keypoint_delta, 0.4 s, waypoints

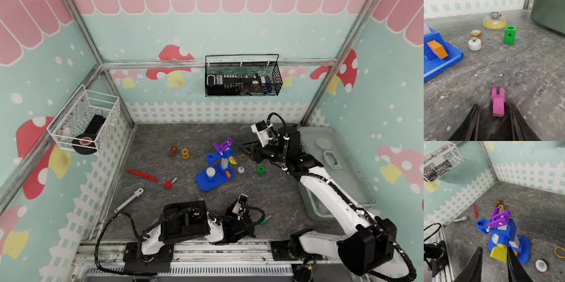R 131 591 443, -80 37 47, 60 38 70, 27. L 143 864 315, 36 37 86, 92 1 -39, 36. Camera 883, 0 78 63, 100 0 0

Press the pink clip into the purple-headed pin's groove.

R500499500497499497503503503 L502501503503500497512501497
